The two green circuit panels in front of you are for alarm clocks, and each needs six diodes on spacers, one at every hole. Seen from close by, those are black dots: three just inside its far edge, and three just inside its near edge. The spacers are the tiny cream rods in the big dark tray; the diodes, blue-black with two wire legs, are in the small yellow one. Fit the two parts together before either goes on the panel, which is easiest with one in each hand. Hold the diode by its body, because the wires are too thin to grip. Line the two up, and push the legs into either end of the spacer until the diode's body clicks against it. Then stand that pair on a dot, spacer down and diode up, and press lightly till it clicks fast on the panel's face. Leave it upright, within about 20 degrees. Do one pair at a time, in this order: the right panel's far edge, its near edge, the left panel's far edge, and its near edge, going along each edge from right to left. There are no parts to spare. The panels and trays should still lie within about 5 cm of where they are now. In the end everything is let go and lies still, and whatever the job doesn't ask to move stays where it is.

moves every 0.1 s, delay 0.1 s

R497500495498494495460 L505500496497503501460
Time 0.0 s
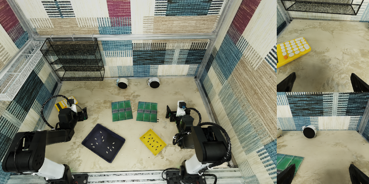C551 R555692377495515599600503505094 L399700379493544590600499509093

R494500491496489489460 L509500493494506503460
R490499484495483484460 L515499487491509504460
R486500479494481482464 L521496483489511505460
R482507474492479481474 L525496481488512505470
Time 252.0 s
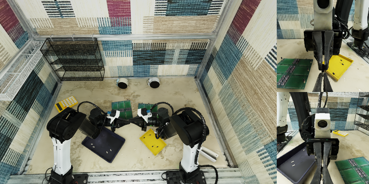C551 R483687349400502506506500600004 L484693349600500493493498400003

R500508502497501499500
R500508502497501499500
R501507502
R501505501 L500498501
R500503501 L500497501
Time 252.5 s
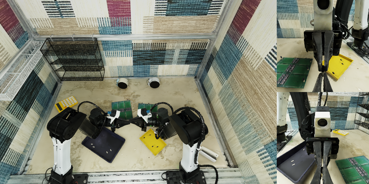C551 R483688349400502506506501600004 L484693349600501493493497400003

L500497500
L500497500
L500497501
L500497501
L500497501
L500497500
L500497500
L500497500
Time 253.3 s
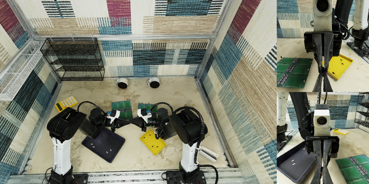C551 R483689349400503506507503600004 L484693349600501493493497400003

L500497500
L500497500
L500497500
L500497500
L500497500
L500497500
L500497500
L500498500
R500498500501500500540 L500498500
R500495500502500501540 L500497500
R502491499503499501534
R504486498505499502513 L500502500
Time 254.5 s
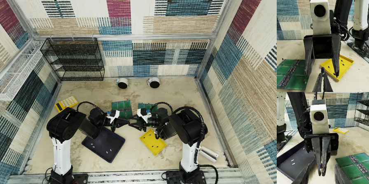C551 R483690350400504507508505600048 L484692349600499493493500400003

R503483497504501495507 L500505500497500502500
R502483496503504488500 L500505500497501502500
R502485497502506481500 L500505500497501501500
R501493498500507476500 L500503500
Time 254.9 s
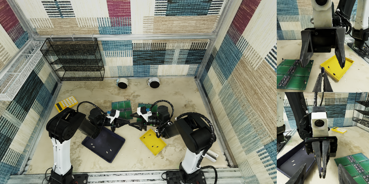C551 R484682350401510512512501599055 L484692349600500493493499400003

R499506497495508473500 L501502500
R500514495492509471500 L501502500
R500518494492509470500 L500502500
R500515495493509470500 L500503500
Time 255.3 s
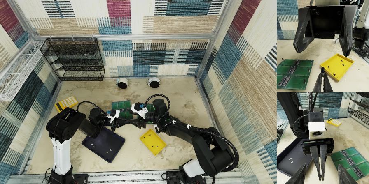C551 R483679350407531519520500598055 L484692350600500493493499400003

R500514496495509471500 L500503500
R500513497496510472500 L500503500
R504515499497507479495 L500504500
R506515502498505487495 L500504500
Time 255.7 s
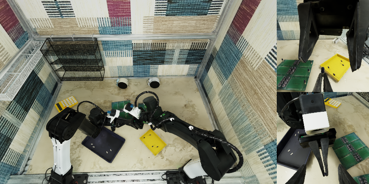C551 R481682348421557524529500596054 L484692350600500492492499400003

R506516504498503493492 L500503500
R503514505498501496492
R501511506499500498492
R499508506499499499492
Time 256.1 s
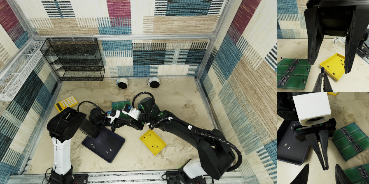C551 R483688348429567524533501594042 L484693350600500492492497400003

R498505506500499500494
R497501506
R496497506502498503500
R495495506503498503500
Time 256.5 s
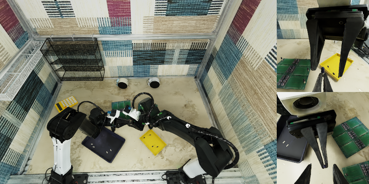C551 R484690348431569523534502594037 L484693350600500492492498400003

R495495505503498503500
R494495505503497503500
R494495504503497503500
R494494505503498503500
R494493504503498504500
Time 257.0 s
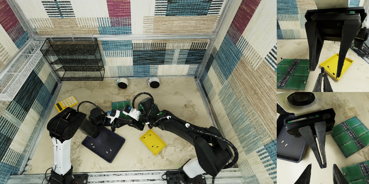C551 R484691349432569523534502594037 L484693350600500492492498400003

R495493502502498504500
R496495501501499503500
R498498500
hold
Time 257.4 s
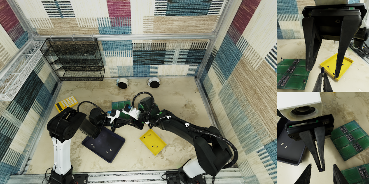C551 R483689350429566524532500595037 L484693350600500492492498400003

hold
hold
hold
R501501499499500499495
R501501499499500499495
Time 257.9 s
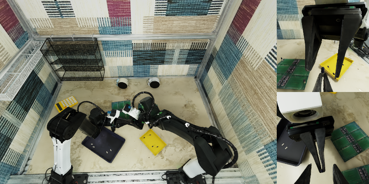C551 R483689350429566524532500595035 L484693350600500492492498400003

R501501499500500499492
R501501499499500499492
R501502499499500499492
R501502499499500499492
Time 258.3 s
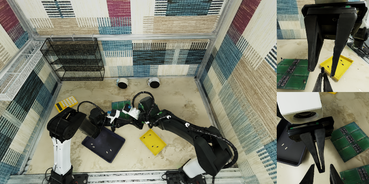C551 R483688350429566524532500595024 L484693350600500492492498400003

R501502499499500499492
R501501499500500500492
R500501499500500500492
R500500500500500500494
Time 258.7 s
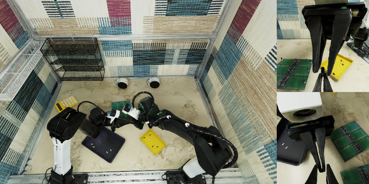C551 R483689350429566524532501595013 L484693350600500492492498400003

R500500500500500500495
R500500500500500500495
R500500500500500500495
hold
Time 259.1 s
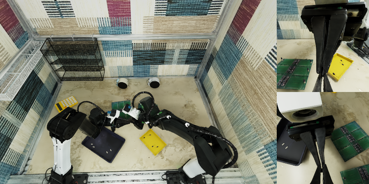C551 R483689350429566524532501595004 L484693349600500492492498400003

hold
hold
R500500500500500500506 L500500500500499501528
L500501500500499501528
R503498500500502500500 L498502500500500500517
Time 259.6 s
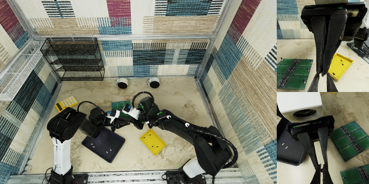C551 R483689350429566524532501595004 L484693349600500492492498400029

R505495500500504500500 L496502500
R506494505500509500500 L488500500
R507493511501514500500 L482499500
R502496525502516501500 L481499497503502505500
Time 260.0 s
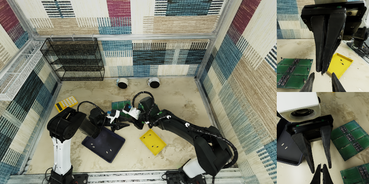C551 R484689351431567526536502593004 L483693350600500493493498400029

R497498537502517501500 L486498492506504509500
R492501547503516502500 L491496487509507512500
R492500538503512502500 L494499488507506510500
R493500539504513502500 L492507488505507512500
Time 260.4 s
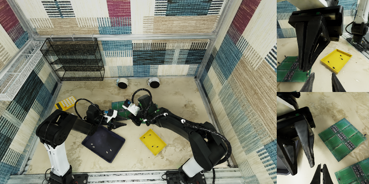C551 R482691360435568534548502588004 L480690349599509491490506401029

R492499542504513502500 L490511486504507513500
R488500550505515503500 L487506483506508515500
R492500539504512502500 L489501485505506511500
R494501538504512502500 L488503483505506512500
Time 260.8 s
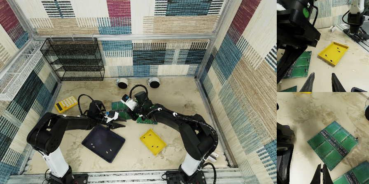C551 R479693369438568540555502584004 L478692347597520486484510402029

R492500542504513502500 L487506482505505513500
R489501551504515503500 L486503482507506515500
R493501539504512502500 L489498486506505511500
R495502538503513502500 L489497485507506511495
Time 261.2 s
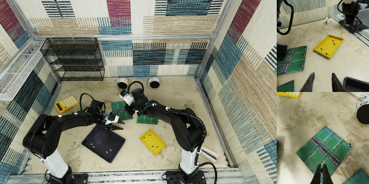C551 R475696382442567547564501577004 L475694344592534483476515404029

R494501540503513502500 L488499483507506513495
R490502549504515502500 L487499482508507515492
R495503537503512501500 L490496486506505511493
R495507535503513501500 L490497485507506511495
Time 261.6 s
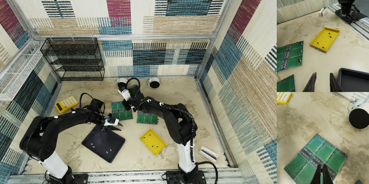C551 R472698392446566552570501571004 L472695341587547482470519406020

R493508537503514501500 L490499483507506512500
R490509542503514501500 L490498483507507513500
R492508534502512501500 L491495487506506510500
R493511521502511501500 L490496487507506511500
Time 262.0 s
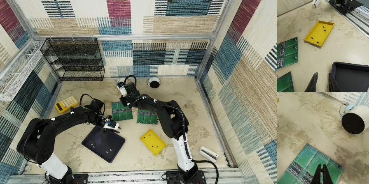C551 R468702403451565558577501564004 L471696338580557481463522410019

R492512512501510500500 L490498486507505511500
R492514509502510500500 L490498485507505511500
R489512508502508501500 L491497487506505510500
R491508506503507501500 L491498489503504508500
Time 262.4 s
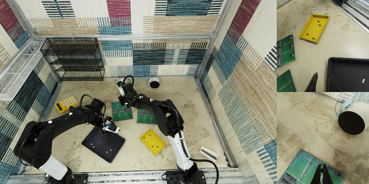C551 R467706405456566560581501559004 L469697336574565482457524413019

R494504507503506501500 L492499489503504509500
R497502508503505501500 L492498489504504509500
R498502507503504501500 L492497489505505509500
R498505506502503501500 L492496489506505509500
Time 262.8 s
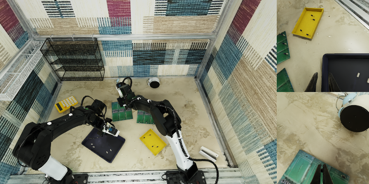C551 R466709405458567561582501557004 L467699334567572482452524416019

R498507505502503500500 L491497489505504509500
R498505505502503500500 L493496491504503507500
R498503505502503500500 L494495493502502504500
R498499505503503501500 L495495494
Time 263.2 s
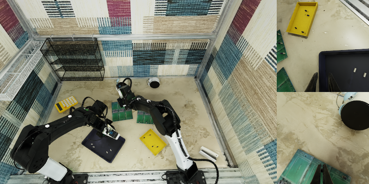C551 R466711405458568560583500556004 L466700332560578484447525419019

R498498505503503501500 L496494494
R498499505503503501500 L497494493
R498498505503503501500 L497493493
R498499504502502501500 L498494495
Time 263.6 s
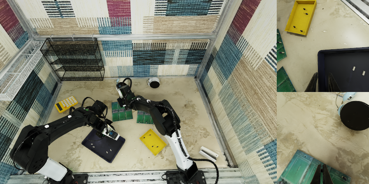C551 R466711406459567562583500555004 L465699332559579484446524419019

R498499502 L499496496
R498499501 L500498498
R499499501 L501498500
L501498501
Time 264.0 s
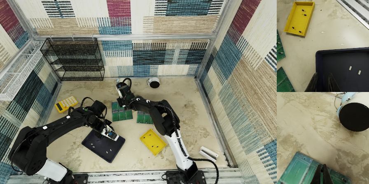C551 R466711406459566563584500554004 L465699330559579483446523419019

L502498501
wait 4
R501506500
R502510500499500499500
R502512500
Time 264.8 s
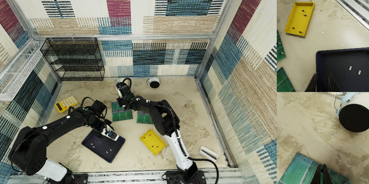C551 R465711407459566563584500554004 L465698330559579483446524420019

R502512500498500498500
R502510500
R502509500
R502509500
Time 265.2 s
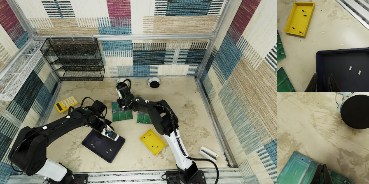C551 R466715406460567562584500554004 L465698330559579483445524420019

R502510499499500499500
R503509499
R503509498
R503509498
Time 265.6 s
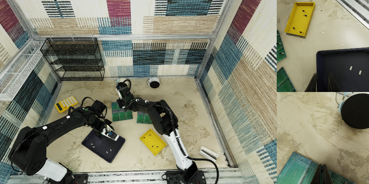C551 R465715407460567562584500554004 L465698331559579484446524420019

R503509498
R503509498
R503509498
R503508498
R504508498
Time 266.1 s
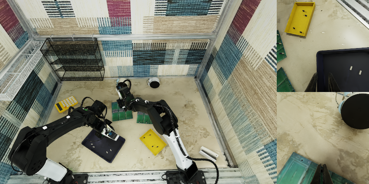C551 R465715407460567563584500554004 L465698331559579484446524420019

R504508497498500498500
R503507497
R502507497
R502506497
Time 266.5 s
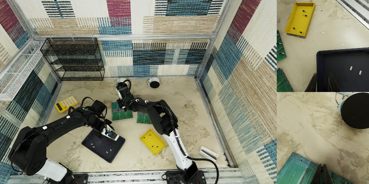C551 R465716407460567563584500554004 L465698331559579484446524420019

R502503497
R502502497
R502502497
R502502497
R502502497
R502502497
R502502497
R502502497
R502502497
R502502497
R502503497
R502502498
R502502498
R502502498
R501500499499500500515 L499501499501500502500
R500498500500500500515 L498502498502501504500
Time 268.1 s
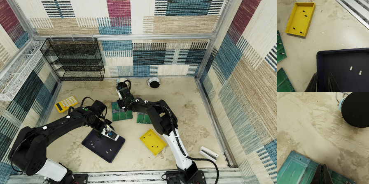C551 R466717406461568562584499554009 L465698331559579484445524420019

R498492502502500501510 L497503498503502505500
R494482507505500504500 L494505498504502507500
R494471508506500505500 L492507498504502509500
R493461509508500506500 L491508497505502510500
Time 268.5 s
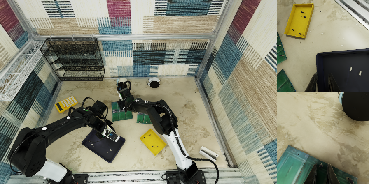C551 R467719405462570560584499554018 L466698330557581484443525422019

R493452510509500507500 L490508497505502510500
R491443512511500509500 L489509497505502510500
R495444508508507511500 L488510497504502510500
R499446502505514513500 L488511495504502511500
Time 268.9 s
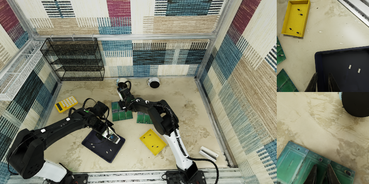C551 R469717403464573558584499554018 L465698329553584487440526424019

R506450492502520515500 L488512495504502511500
R511454485501523515500 L487512494504503511500
R506456493503519514500 L487512496502502509500
R507457495503520514500 L487513495502502510500
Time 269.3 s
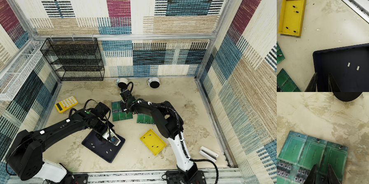C551 R475715393472578556592505539018 L465699328548587489437526427019

R509458494503522515500 L487513494502502510500
R507461496504519513500 L488512494502502509500
R507460493504520513500 L486512494502502510500
R508460492503522514500 L485513494503502510500
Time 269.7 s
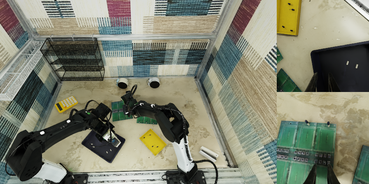C551 R481714386479581554597509524018 L464700328545589491435525428019

R506463496504519513500 L486513493502502510500
R507464494503520513500 L486514493502502510500
R509467491502522513500 L486514493502502510500
R506469494503518512500 L486513494502501509500
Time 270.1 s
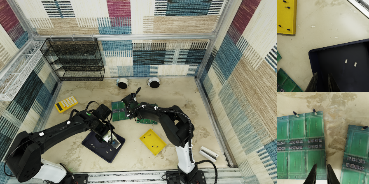C551 R487712378485585551599513507018 L464700327541591493433525430019

R507470492503520513500 L486513493502501510500
R509471491502522513500 L485513494502502510500
R506472495503519512500 L486513494502502510500
R507473493502520512500 L485514494502501510500
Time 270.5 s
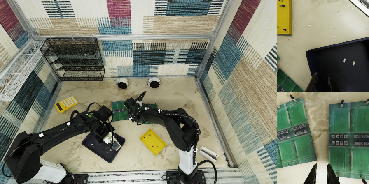C551 R494712368492589545598515486018 L463701326537593495430524432019

R509475490502522512500 L485514493502501511500
R505477493503518511500 L485513494502501510500
R507478491502519511500 L485513495502501510500
R508479489501521512500 L484513495502501511500
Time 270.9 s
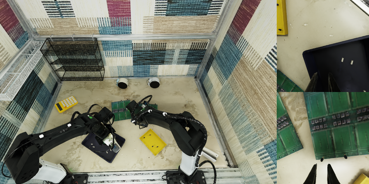C551 R500712360497592539594516469018 L463702325533594497428523434019

R505480494503518511500 L485512494502501510500
R505481491501519511500 L485512494502501510500
R505484488500521512500 L484513494502501510500
R502485492501517512500 L484513495502500510500
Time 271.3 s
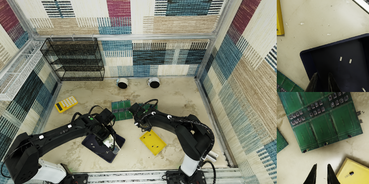C551 R507712352502595532586515452018 L462703324529596499426522437019

R504486488500518512500 L484513494502500510500
R504488486499520513500 L484513494503501511500
R501488492500517512500 L485511495502500510500
R503489490499519512500 L484512496502500510500
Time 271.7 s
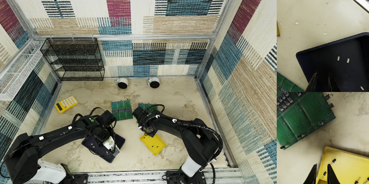C551 R512712343504597525578513439018 L461704323526597500424520439019

R504491488499520512500 L483512496502500511500
R503491492500517511500 L484512495502500510500
R505492490499519511500 L484512494502500511500
R505493490499520512500 L483512495503500511500
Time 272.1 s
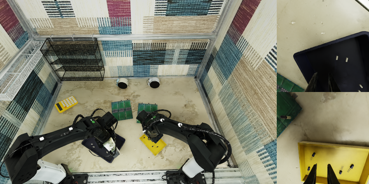C551 R518714335504599516567509427018 L461705322522598502422519440019

R503493493500518511500 L484511496502500510500
R501492494500517510500 L483511496502500510500
R498492498501515510500 L484511497502499509500
R498493499501514510500 L484511496502499509500
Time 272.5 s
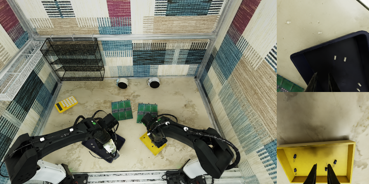C551 R523715326503600508553505416018 L460705321518598505420517442019

R498493500502513509500 L484511496502499509500
R495492504503511508500 L485510497502499509500
R493492507504509508500 L486509498501499508500
R493492509504509508500 L485509498501499508500
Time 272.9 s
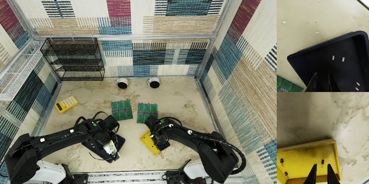C551 R526716322501600503545502411018 L460706321516599506420516443019

R493492509504509508500 L485509498501499508500
R493492509504508507500 L485509497501500508500
R493492509504508507500 L488508497501500507500
R492492511505507507500 L492506498501500505500
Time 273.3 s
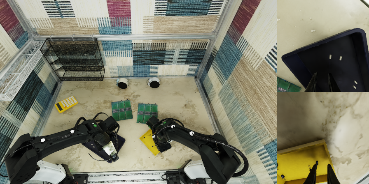C551 R528716319500600499540499408018 L457708320511599507419513443019

R491491513506505507500 L494504499501500503500
R489491515507504506500 L495504499
R489491516507503506500 L496503499
R489491516507503506500
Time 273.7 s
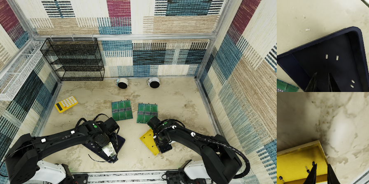C551 R528716318499600498537499407018 L456708320509599508419512443019

R489491516507502506500
R489492516507502505500
R490493515506501504500
R492494512505501503500
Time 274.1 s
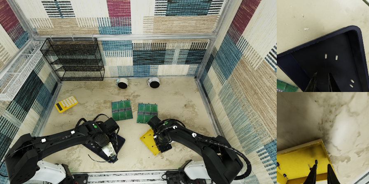C551 R527715320496600501536502407018 L456709320508599508419511443019

R494496509504500502500
R498498504
hold
hold
